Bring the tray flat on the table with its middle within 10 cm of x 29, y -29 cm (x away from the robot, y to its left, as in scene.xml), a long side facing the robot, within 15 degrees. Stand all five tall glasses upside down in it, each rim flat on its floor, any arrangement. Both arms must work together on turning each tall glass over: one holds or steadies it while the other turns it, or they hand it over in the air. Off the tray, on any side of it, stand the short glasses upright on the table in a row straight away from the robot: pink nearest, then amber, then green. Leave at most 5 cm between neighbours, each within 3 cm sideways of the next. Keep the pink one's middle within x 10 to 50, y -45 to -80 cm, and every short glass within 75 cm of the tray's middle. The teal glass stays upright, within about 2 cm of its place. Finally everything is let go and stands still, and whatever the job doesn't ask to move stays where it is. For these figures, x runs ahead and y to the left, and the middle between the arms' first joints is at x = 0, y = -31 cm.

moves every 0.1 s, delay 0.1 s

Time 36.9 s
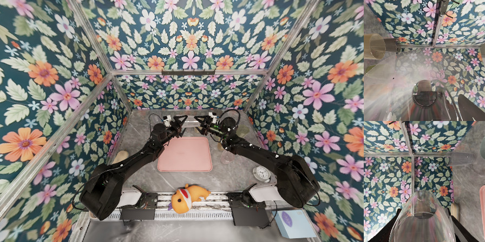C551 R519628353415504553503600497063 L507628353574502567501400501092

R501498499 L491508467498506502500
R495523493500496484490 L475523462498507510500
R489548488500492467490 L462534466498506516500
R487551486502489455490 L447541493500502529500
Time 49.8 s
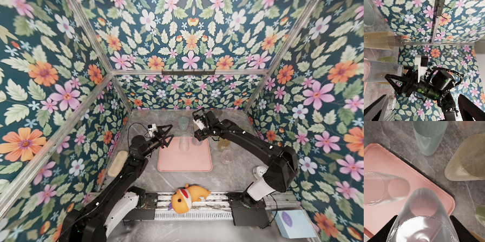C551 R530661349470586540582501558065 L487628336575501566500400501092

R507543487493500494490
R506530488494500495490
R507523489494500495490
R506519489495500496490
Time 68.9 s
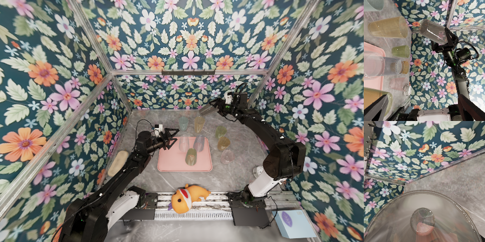C551 R548630382438539569554584501079 L491635336582512556511401505092

R448457434504500553490 L491471500504500488500
R454470439504500545490 L499479494505502493500
R460480445503500537490 L500484494505503495500
R468485455503500526490 L500486494504502497500
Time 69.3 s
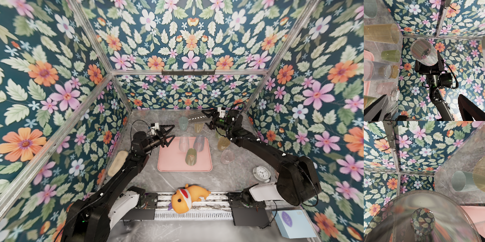C551 R530632362426516566517598494079 L489631337581505558503400505092

R472489460503499518490 L499487495504502497500
R485481475505500513490 L499489495504502498500
R496476486507501510490 L499493497503501499500
R504473494508502508490 L499498499
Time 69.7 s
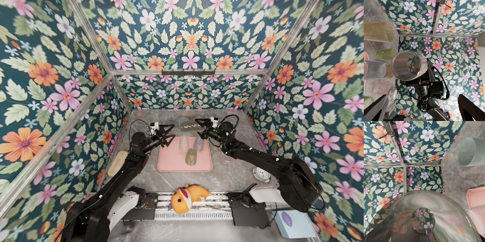C551 R521636352423511563507599491079 L489628336582501557500400501092

R505476495507502506490
R505479494506501505490
R505480494506501505490
R504483494506501504490
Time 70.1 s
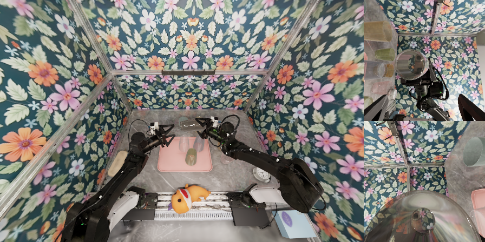C551 R522633352424508564504600493079 L489628336582501557500400501092

R502489497504500503490
R501497499
hold
R499504500
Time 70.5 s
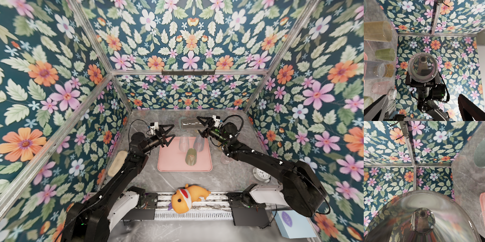C551 R523628351424501565500600498079 L489628336582501557500400501092

R499504500
R499503500
R499503500
R499503500
R499503500
R499503500
R500503500
R500503501 L509497511502499499500
R500503501 L518493521504498499500
R500503501 L531494530504500499500
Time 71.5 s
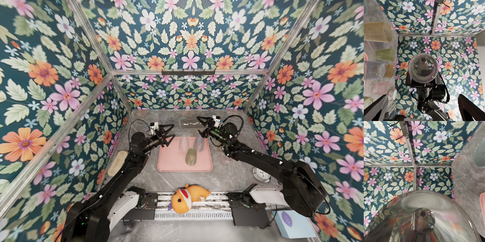C551 R523629351424501565500600498079 L489629337582502557501400502092

R500503501 L541490533504502499500
R500503501 L541484530506502498500
R500503501 L539484525506501498500
R500503501 L531486517505501498500
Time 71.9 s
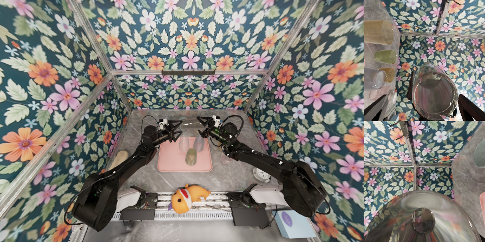C551 R523629351424501565500600498079 L502632347584504555502400505092

R500502500 L526489513504502499500
R499502500 L516490509504501499500
L511489506504501499500
L507490503504500498462
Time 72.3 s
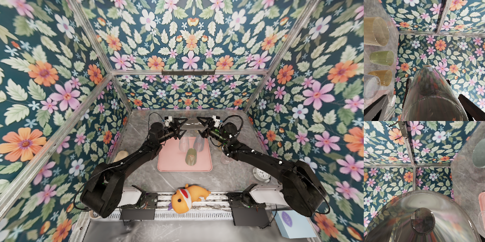C551 R523629352424502565501600497079 L507632349584505554502400505092

L507489502504501498462
R500498500 L507491502503501499479
R500494500 L508493501502501499492
R500494500 L507493501502501499492
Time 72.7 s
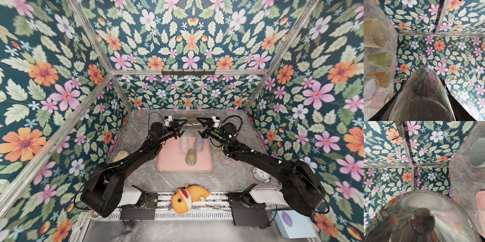C551 R523631352424504565502600496079 L507631350584503554502400503063

R499494499 L506494500502501499492
R499495499501500501514 L504494499
R498495498501500501514 L503495499
R498496498501500500511 L502495499
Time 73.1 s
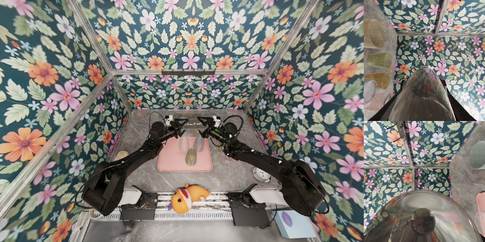C551 R523630352425503566501600497086 L509630350584503554502400503063

R499498499 L498496501
L497496502
L497496502
R507503485499499498500 L497497501
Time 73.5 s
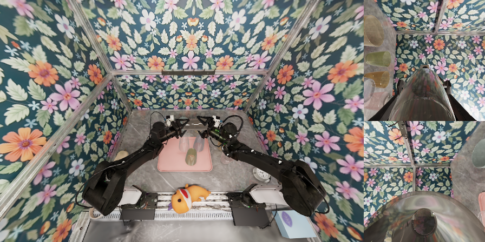C551 R523630352424502565501600497092 L510630350585503553502400502063

R512507470499497497500 L498498500
R521526465499496488500 L487521487496506512490
R526549470499496478500 L475543474493512525490
R526560495500499464500 L458538476495514537490
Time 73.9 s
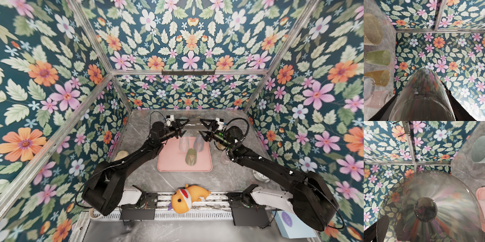C551 R527629343423503563504600499092 L509630349586505551505400501063

R528560516503501454500 L447528482499514543490
R525549527507500448500 L444517491502514548490
R520544530509497444500 L443514492503515551490
R518546528508496442500 L443521493503516554490
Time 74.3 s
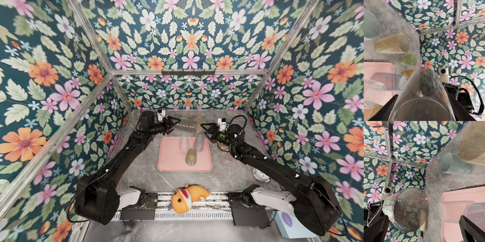C551 R533640347429528565541591505092 L493628351581533549541409493063

R519550527506496440500 L442531497501515556490
R520549527506497439500 L445549493499513557490
R520545528506497439500 L452559486497512556490
R515541528506496443500 L465562483498511555490
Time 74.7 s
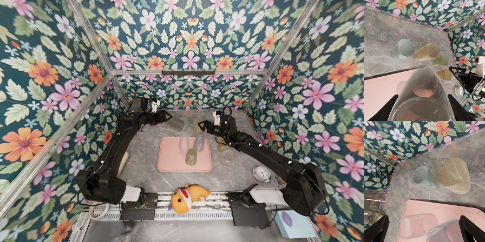C551 R536648359453555569584551517092 L476630357557566549581447477063

R512537529506495446500 L474556487502510553490
R509537528504496457500 L496555486504512546490
R508537527502497467500 L509558484503511540490
R510529517500499478500 L509566481499508528490
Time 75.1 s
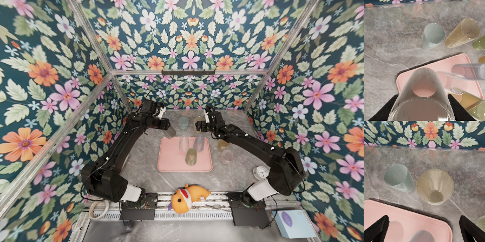C551 R536656369475565571596511524092 L476645354529583547592488464063

R509520509499500486500 L505565483499504518490
R507512503498500492500 L498561487497501510490
R505509502498500495500 L495554489497499507490
R504510501497500496500 L496540490497499505490
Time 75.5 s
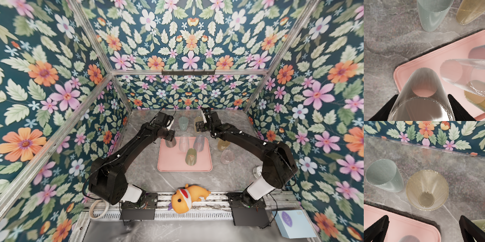C551 R537658371480566572597502525092 L479663350521587544591498460063

R504512500497501496500 L496536488495500504490
R504511500497501497500 L496527488495500504490
R503509500498501498500 L495520488495500504490
R502505500 L495516489495500504490
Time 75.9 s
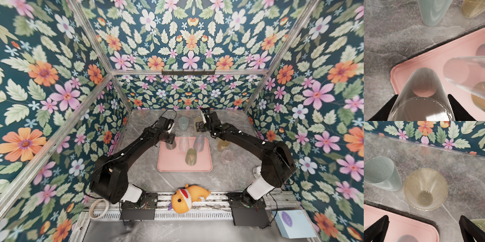C551 R538660371482568571597500525092 L479668349521587544591499459063

R501502500 L495515488495500504490
L494516487494500504490
L494516486494499504490
L495514488494500504490
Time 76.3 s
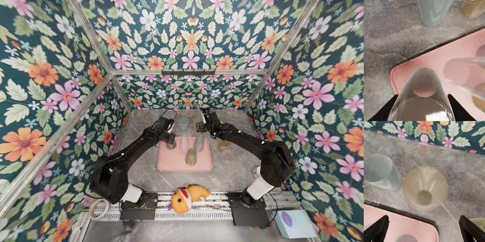C551 R538661371482569571597499525092 L479669349520587544591499459063

L496510490495500503490
L497506493497500502490
L497503495
L498502497
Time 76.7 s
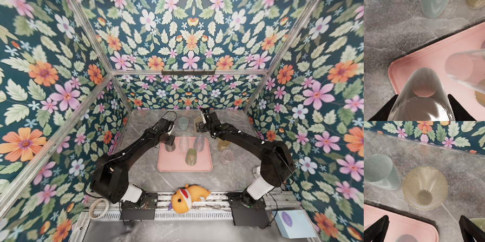C551 R538661371482569571597499525092 L478672347518589541591500459063

hold
hold
hold
hold
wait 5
